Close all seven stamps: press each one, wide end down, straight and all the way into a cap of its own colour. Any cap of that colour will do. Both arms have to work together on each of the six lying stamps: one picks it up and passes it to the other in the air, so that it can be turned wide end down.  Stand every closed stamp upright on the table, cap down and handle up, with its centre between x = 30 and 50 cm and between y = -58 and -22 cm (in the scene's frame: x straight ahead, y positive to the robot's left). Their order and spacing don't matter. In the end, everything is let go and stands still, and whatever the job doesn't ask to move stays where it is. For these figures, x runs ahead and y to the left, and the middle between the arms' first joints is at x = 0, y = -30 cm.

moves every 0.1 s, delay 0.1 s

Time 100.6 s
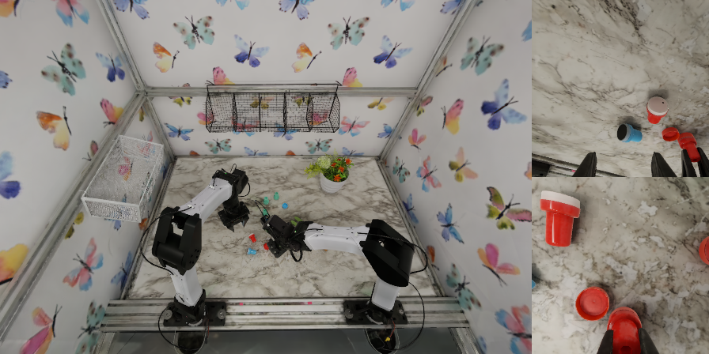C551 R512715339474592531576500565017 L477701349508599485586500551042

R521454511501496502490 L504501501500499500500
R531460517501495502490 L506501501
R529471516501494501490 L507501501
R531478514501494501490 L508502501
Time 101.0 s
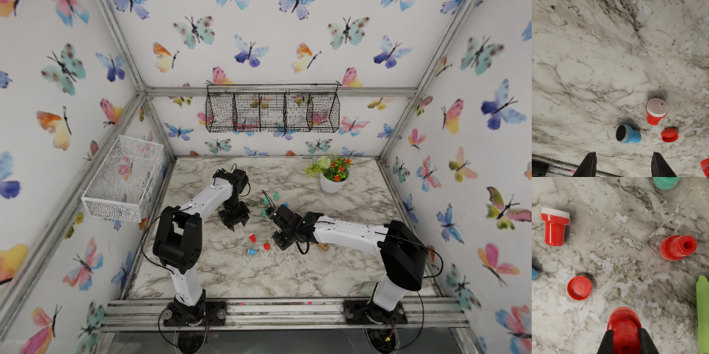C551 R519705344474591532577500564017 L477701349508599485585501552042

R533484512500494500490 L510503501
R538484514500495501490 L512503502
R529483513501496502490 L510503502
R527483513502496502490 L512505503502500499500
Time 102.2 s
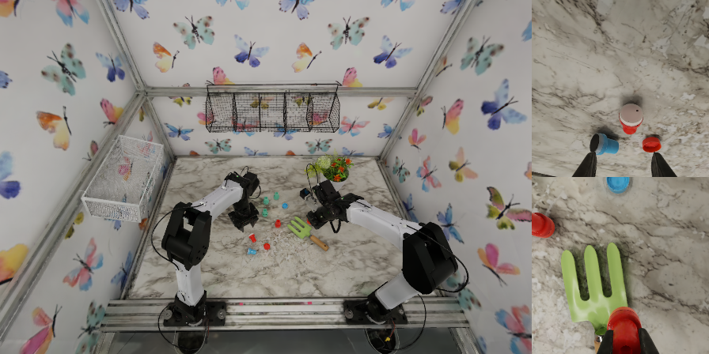C551 R550703361476592531579499562017 L485706351508599487585499552042

R514491511504497503490 L508514495
R511494510504496503490 L507512495499501500500
R509496510504497504490 L506511495
R509498509503497503490 L505510495
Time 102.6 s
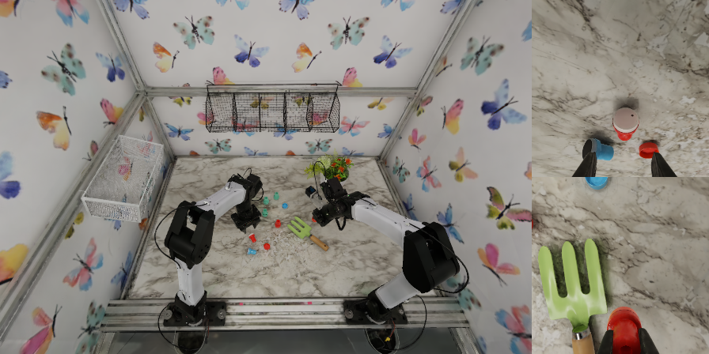C551 R556703364476591532579499561017 L487709351508599487585500552042

R505500506503497503490 L504508495
R503501504502497502490 L503507494
R503503503501498502490 L503507494
R502501504501498502490 L503507494
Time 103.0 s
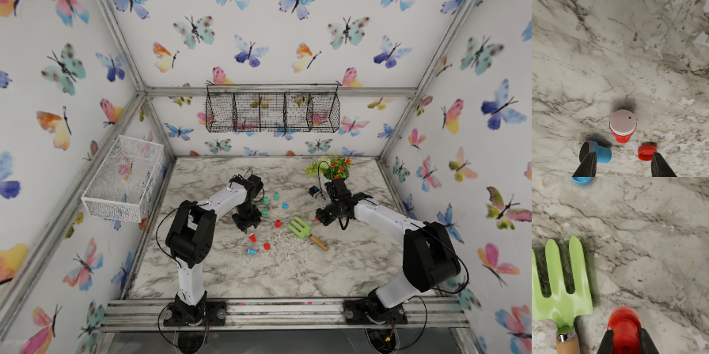C551 R558705366475591533579499561017 L488710351508599487585500552042

R501501503501498502490 L503506494
R501502502501498502490 L502505495
R500502501501498502490 L502503497
R500500501501498502490
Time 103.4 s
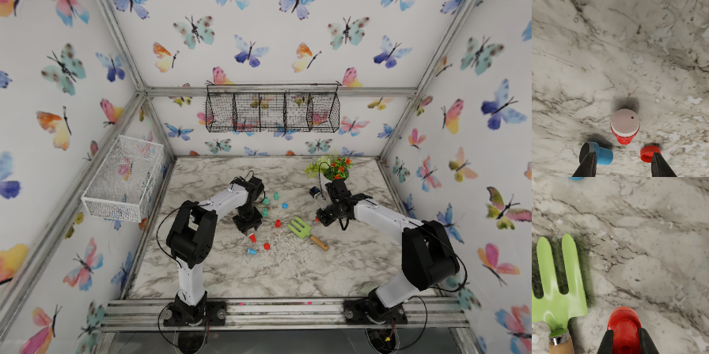C551 R559707366476591533579499561017 L488711350508599486586501552042

R499498501501497502490
R499496501501497502490
R499496501501498502490
R499497501501498502490
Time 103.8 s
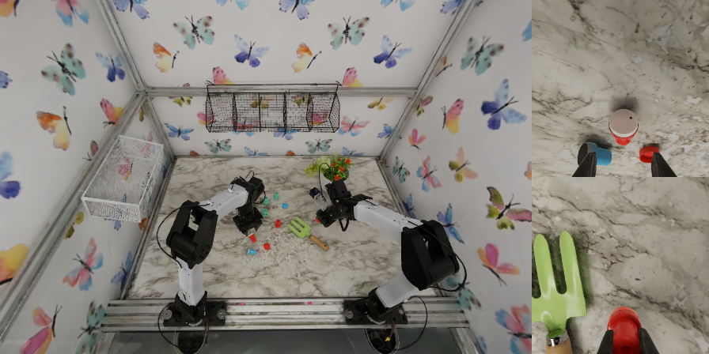C551 R559708366476591533579499561017 L488712350508599486586500552042

R499497501501498502490
R499496501501498502490
R499496501
R499496501
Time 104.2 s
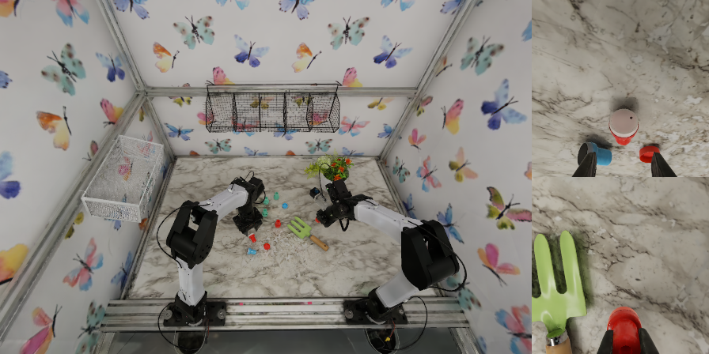C551 R559708366475591533579500562017 L489712350508599486586500552042

R499496501
R499497501
R499497501
R500497501
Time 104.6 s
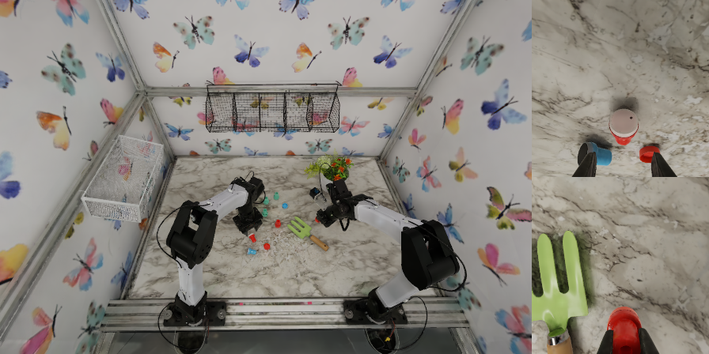C551 R559708366474591532578500563017 L489712350508599486586500552042

R500497501
R500497501
R499500505502500501490 L502505504501500499500
R497504508504500502490 L505511508503500498500
R498513506503500501490 L504521505502500498500
R499524502 L503529501501500499500
R501528498499500499490 L501525498499500500500
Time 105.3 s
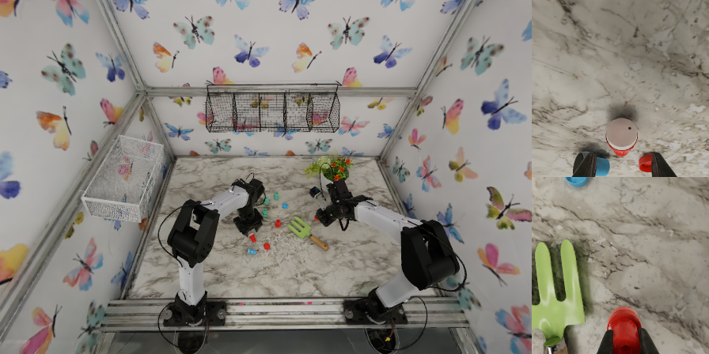C551 R559709367472589536578499562017 L488717349508599486586500552042

R501528497497500499490 L501518499
R501522498497500499490 L502508503
R501517498 L502503504
R501513498 L503500504
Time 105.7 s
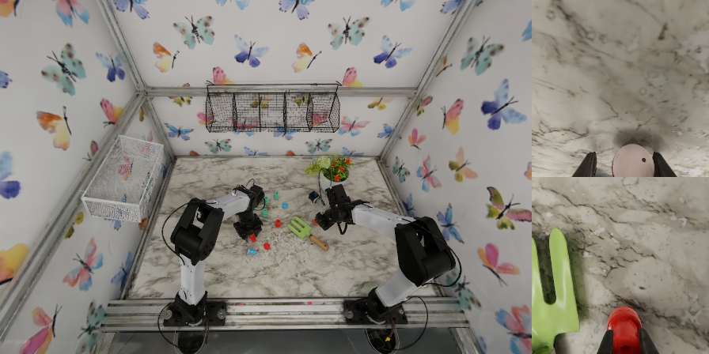C551 R559714366473590535578500562017 L488722348508598484586501551042

R501511497 L502500503
R501510498 L501500502
R501509498
R501510497497500499520
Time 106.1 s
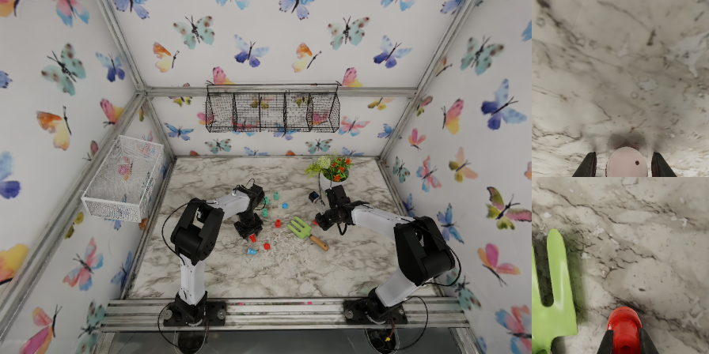C551 R559715367472589535578499562017 L489722349509599486586500552042

R501510497497500499520
R501509497497500499518 L500500500499500501474
R501506497 L500500500499500501474
R501498497 L500500500499500501485
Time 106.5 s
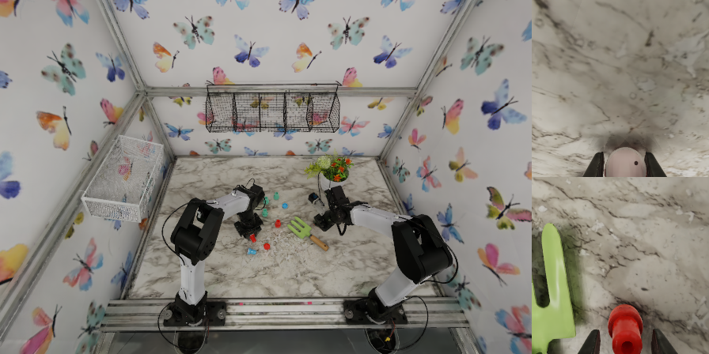C551 R559717366473590533578500563036 L489722349509599486586500552026

R501492497498500499500 L500500500499500501491
R500479498499500500500 L499494499499500501491
R499465499499501502500 L499488498499500501491
R494458502501503507500 L500474498499499500490
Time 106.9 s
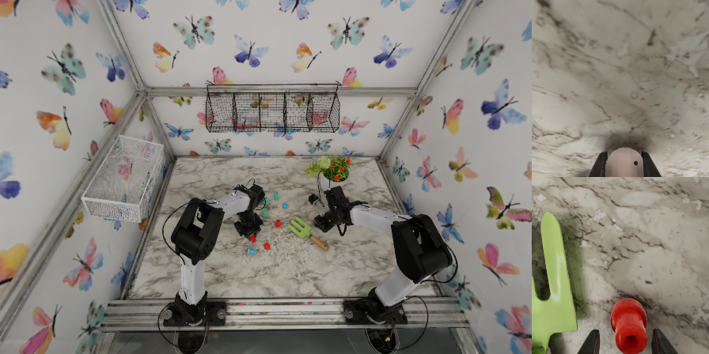C551 R559716365474592530578502563036 L489721348508598484586501552026

R491456503502506512500 L501462501
R486465498500509518510 L504458504500495495490
R481472495498512522510 L505459504501491491490
R474473494498514525505 L506465503499486486490
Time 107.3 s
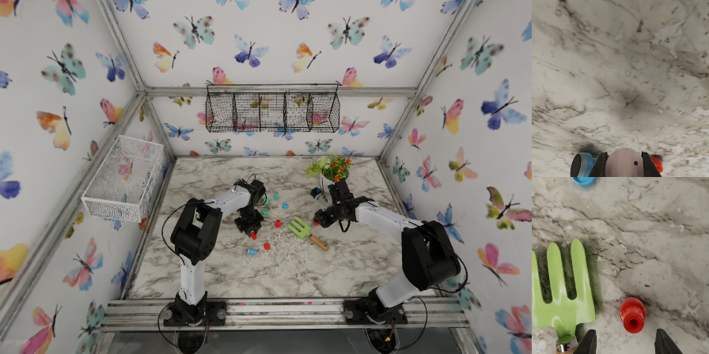C551 R556707365464587533580511558046 L490714349510598483584500554026

R468473493498515527500 L507470505498482483490
R460471493499515528500 L511472510498479481490
R453467494499514529500 L515471512498478480490
R463471497500511523500 L515475510500484484490
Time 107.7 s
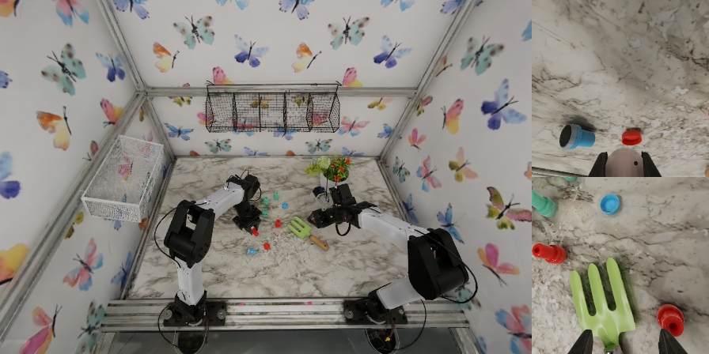C551 R549703362452580535583529548046 L492709350524595482574494567026

R463471499501512523500 L517474513501484483490
R461472499501513523500 L519473516501483482490
R466475499501511520500 L516475515501485485490
R464473501501512522500 L517476517501483483490
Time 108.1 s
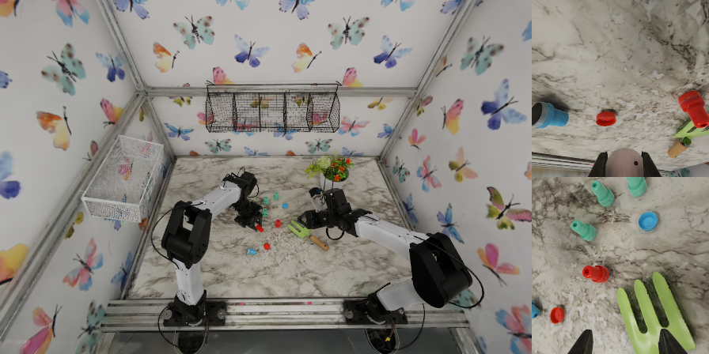C551 R538700359441571538580546539046 L496705352539591483562488578026

R464471503502514524500 L518476518501481482490
R473474504502512520500 L514479516502485484490
R471474504503513522500 L513481514501484483490
R474473508503514523500 L513483514501483483490
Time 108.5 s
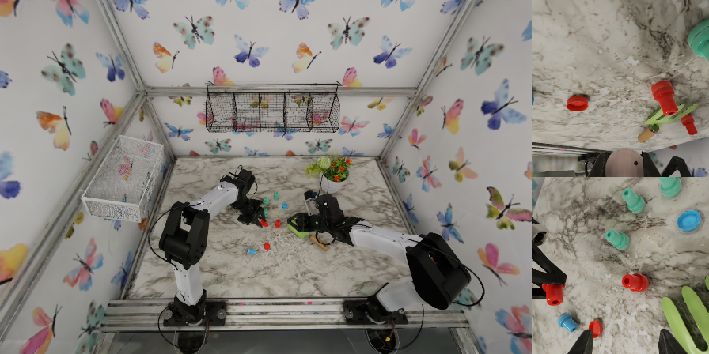C551 R528697356432560541573562531046 L501703355553584489545483587026

R479477508503513520500 L511484512502485485490
R478477506502512521500 L511482514502484483490
R481479508502513521500 L511480516503484483490
R483483507502513520500 L509481515503485483490
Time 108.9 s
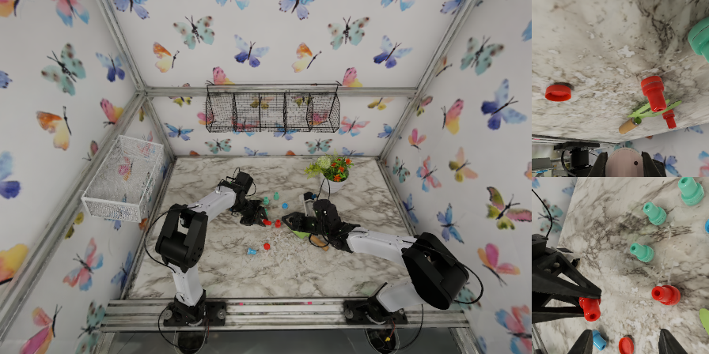C551 R523695356427550547565572524046 L503703356561579493532484593026

R486481508502512520500 L508481514504488486490
R488477510503512520500 L506481513505491487490
R490474511503512520500 L505481512505492489490
R491476509503510517500 L503482510505494490490
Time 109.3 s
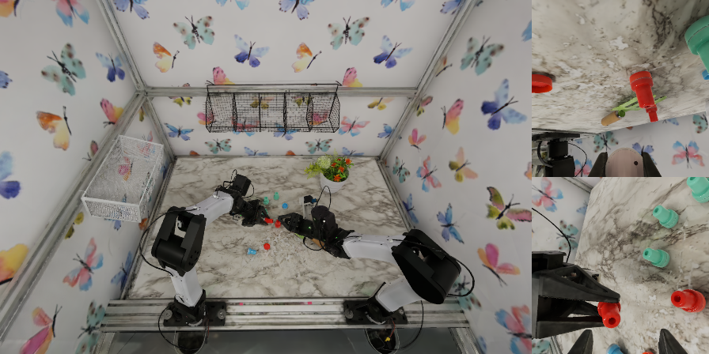C551 R519694356425538554554582517046 L505703358569572500518483597026

R493482506503508513500 L502482508505496492490
R494488504502506509500 L501483507505497494490
R496492502502505506500 L500483506505498495490
R497492502502504505500 L500484505505499495490
